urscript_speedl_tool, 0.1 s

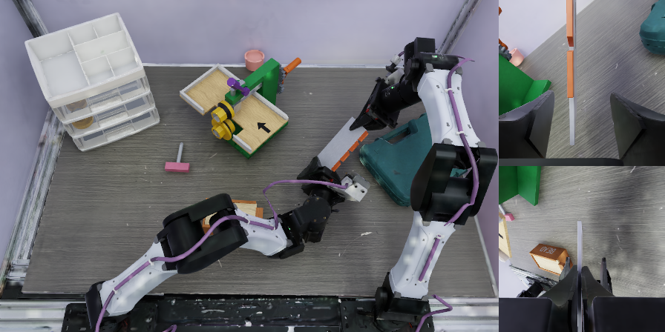R 256 806 564, -47 85 23, 79 52 -33, 3. L 188 875 488, 39 0 92, 79 52 -33, 56. Camera 980, 0 87 49, 100 0 0

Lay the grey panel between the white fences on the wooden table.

speedl(in_tool([0.000, 0.000, 0.000, 0.00, 0.00, 0.00]), a=5) # right
rq_move(255) # right
speedl(in_tool([-0.005, -0.006, -0.003, 0.00, 0.00, 0.00]), a=5) # left
rq_move(97) # left
